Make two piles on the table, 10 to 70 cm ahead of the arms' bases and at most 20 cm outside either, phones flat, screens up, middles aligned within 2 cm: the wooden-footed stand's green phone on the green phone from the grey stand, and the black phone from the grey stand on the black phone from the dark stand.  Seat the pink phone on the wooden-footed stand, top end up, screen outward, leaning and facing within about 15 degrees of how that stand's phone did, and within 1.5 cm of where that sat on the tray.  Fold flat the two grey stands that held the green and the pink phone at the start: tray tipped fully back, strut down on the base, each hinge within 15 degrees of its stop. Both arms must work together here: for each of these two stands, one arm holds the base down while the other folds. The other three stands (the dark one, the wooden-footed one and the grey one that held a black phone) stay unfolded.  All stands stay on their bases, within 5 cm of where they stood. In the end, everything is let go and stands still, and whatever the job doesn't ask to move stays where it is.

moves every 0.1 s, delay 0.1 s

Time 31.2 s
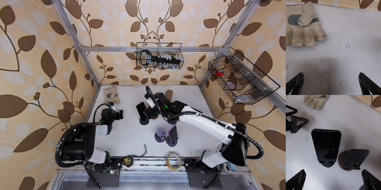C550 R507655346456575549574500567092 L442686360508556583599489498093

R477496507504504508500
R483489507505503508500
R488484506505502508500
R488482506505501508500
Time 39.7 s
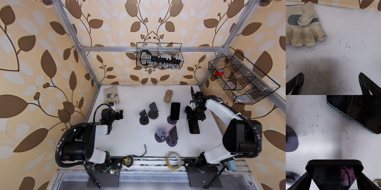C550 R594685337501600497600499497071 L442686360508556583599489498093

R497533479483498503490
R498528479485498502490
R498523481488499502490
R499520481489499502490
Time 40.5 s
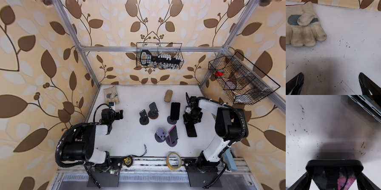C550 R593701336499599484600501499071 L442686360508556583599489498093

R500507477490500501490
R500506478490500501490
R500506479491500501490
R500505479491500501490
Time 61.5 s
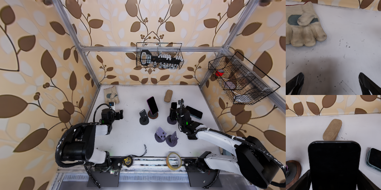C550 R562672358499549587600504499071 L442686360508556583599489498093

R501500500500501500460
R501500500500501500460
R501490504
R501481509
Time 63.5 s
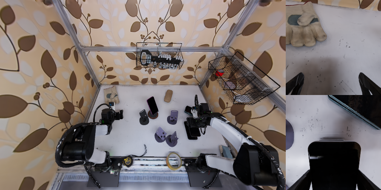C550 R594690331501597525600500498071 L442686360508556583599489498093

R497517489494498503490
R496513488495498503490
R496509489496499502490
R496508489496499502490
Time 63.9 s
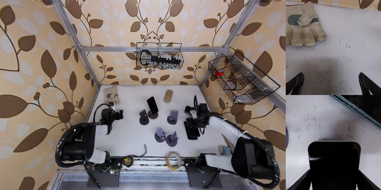C550 R594693331500597523600500499071 L442686360508556583599489498093

R496508488496499502490
R496508487495499502490
R496507488496499502490
R497504492497499501490
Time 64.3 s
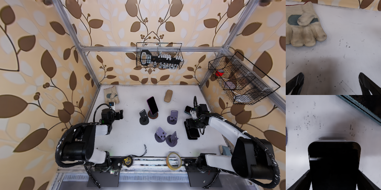C550 R594694330499598522600501499071 L442686360508556583599489498093

R498502494
R499500497
R500500498
hold
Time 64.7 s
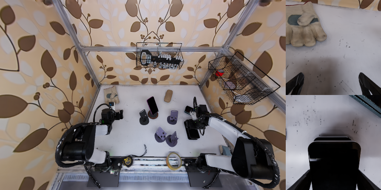C550 R594695329498598520600502499071 L442686360508556583599489498093

hold
hold
hold
R500504501 L500500500500500500460
R500507501 L500500500500500500460
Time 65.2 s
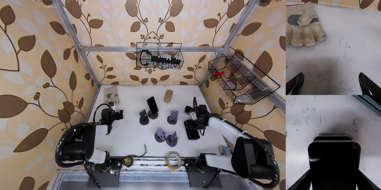C550 R594695328498598519600502499071 L442686360508556583599489498093

R500510501501500501490 L500500500500500500460
R500509503 L500500500500500500460
R500508504 L500500500500500500460
R500508506 L500500500500500500474
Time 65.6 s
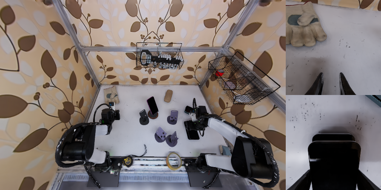C550 R593697327498598518600502500071 L442686360508556583599489498017

R501508505 L500500500500500500492
R501508505
R501507505
R501505505
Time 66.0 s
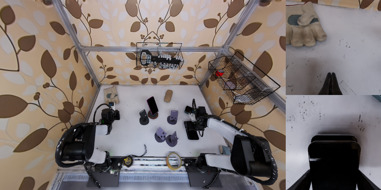C550 R593699327497598519600503500071 L442686360508556583599489498000

R501503504
R501503503
R501503502
R501503502
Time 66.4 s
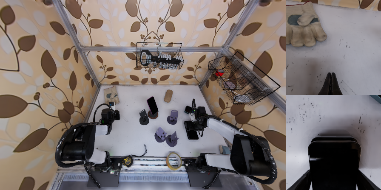C550 R593700328497598520600503500071 L442686360508556583599489498000

R501502502
R501502502
R500502500
R500502499
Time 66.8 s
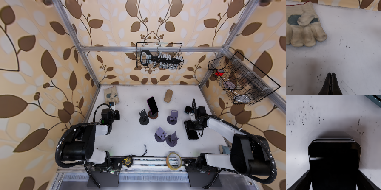C550 R593700329497598521600503500071 L442686360508556583599489498000

R500501498
R500501498
R500501498
R500501498
R500501498
R500501498
R500501498
R500501498
R500501498
R500501498
R500501498
R500501498
R500501498
R500501498
R500501498
R500501498
R500501498499500500523
R500501499499500500523
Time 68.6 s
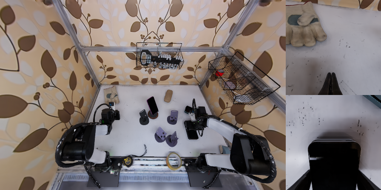C550 R593700329497598521600503500071 L442686360508556583599489498000

R500501499499500500521
R500497504
R500495507504500499500
R500495507504500499500
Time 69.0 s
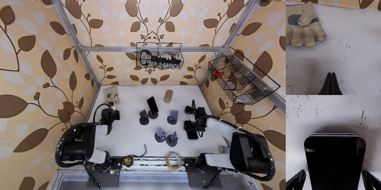C550 R593702327497599517600503500092 L442686360508556583599489498000

R500495507504500499500
R499484499501499500500 L500501499
R498473491497498501500 L500502499499500499500
R488453488497492504500 L504504493496497494500
R478440488497486508500 L509505488492495489500
R464435492500480510500 L517503480490494485500
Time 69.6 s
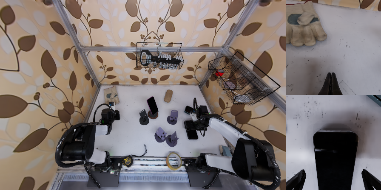C550 R592693326495598518600504502092 L443686360508557582599487499000

R453438493502476511500 L524500475490494482500
R442445493503473511500 L529499469489493481500
R439449494505473510500 L531503463486493479500
R434453495507473510500 L534504458484492478500
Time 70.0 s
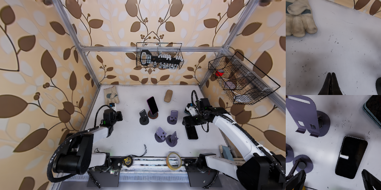C550 R578673328482596522596512526092 L451683354516559579595470503000

R431455497510473510500 L535503455482492476500
R428462495513473509500 L542500453482492474500
R426468495515473508500 L546498453481492471500
R431482489516476507500 L553495454481495470500
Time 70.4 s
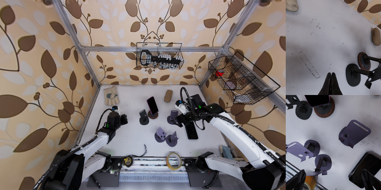C550 R556661326467591523582515556092 L466679343531561573585448508000

R436490487517478507500 L555493457481497470500
R453507481516483504500 L553495462482498473500
R468521477513486501500 L550494469483499476500
R483529478510491500500 L540496479486498480500
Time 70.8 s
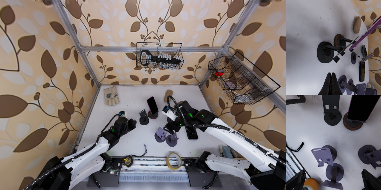C550 R537661318456587524562510578092 L486675329552560561568428514000

R490528483509494500500 L534496487490498484500
R495525488507496500500 L527500492493498489500
R497522491505497499500 L523504492495500493500
R497512498504499500500 L514502497497499495500
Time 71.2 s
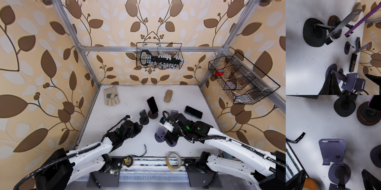C550 R536673309458588522555505584092 L497678322561561551559422523000

R496503502504500502500 L507499501499498497500
R495497505504501503500 L502496503501497498500
R495496504504501503500 L501496503
R496497504503501502500 L501497502
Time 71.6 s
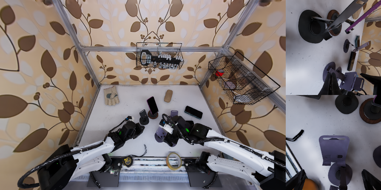C550 R536675308458588523554503584092 L500679321562560550556421525000

R496498503 L500498503
R497498502 L501498502
R498499501 L501498502
hold
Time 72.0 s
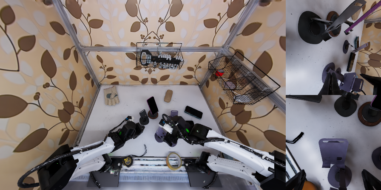C550 R535675309457587525554503584092 L500678321562560551556421525000

hold
hold
hold
R491502506501499501487 L506497496493500494500
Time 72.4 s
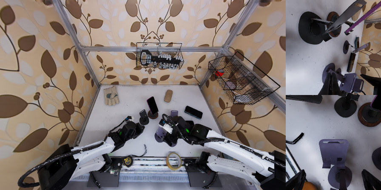C550 R534675309456586525554503584092 L500678321561560552556421525000

R483503512501499502487 L511497492486499488500
R480508514501499502492 L522506494484497485500
R481511514 L531517497485495484500
R485508511 L536524493489497487500
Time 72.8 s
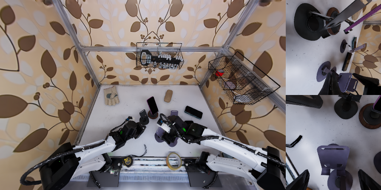C550 R532677311457587525554503584080 L502678321564559549549419532000

R488508508 L537519489495498489500
R491510505 L533509488500499490500
R494512504499500499500 L528505490502499492500
R496511503 L520508493502499495500
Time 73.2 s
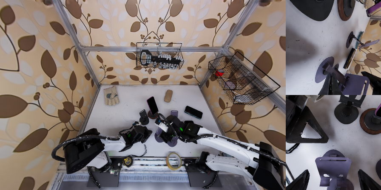C550 R528680314455585526554502584080 L515689315569559542544420541000

R497510502 L514512495501500499500
R498507501 L508508499
R499506501 L503502501
R499505501 L500499502
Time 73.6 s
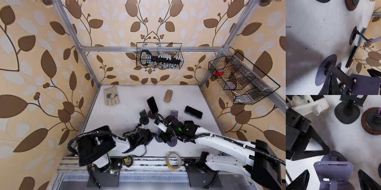C550 R527681314455585526554503584080 L520692313570559541544420540000

R500505500
R500505500 L498502500
R500505500 L498503499
R500505500 L498503499
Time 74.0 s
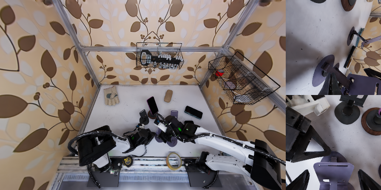C550 R527682314455585526554503584080 L520692314570557542543419539000

R501503500 L498503499
L498503499
L498503499
L498503499
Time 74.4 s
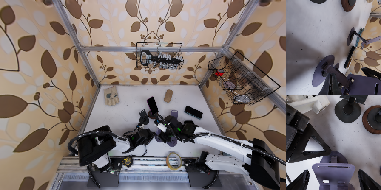C550 R527683314456586526554503584080 L520692314570557542543419540000

L498502499
L498502499
L498502499
L498502499
L498502499
L499502499
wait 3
R500499500500500499460
R500499500500500499460
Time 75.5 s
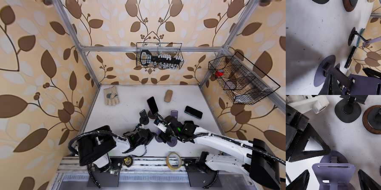C550 R527683314456586526554503584070 L520692314570558542543419540000

R500499500500500500460
R500499500500500500460
R499499500500500500460
R500499500500500500460
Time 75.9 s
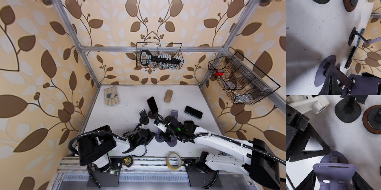C550 R527683314456586525554503584057 L520692314570558542543419540000

R497498504
R495497507
R492497512
R490497516
R490498518
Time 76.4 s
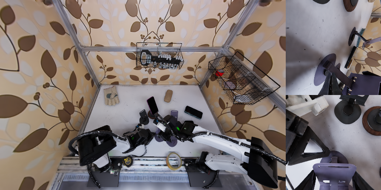C550 R526683315456586525554503584057 L520692314570558542543419540000

R490498517
R491499513
R492499511
R494499508
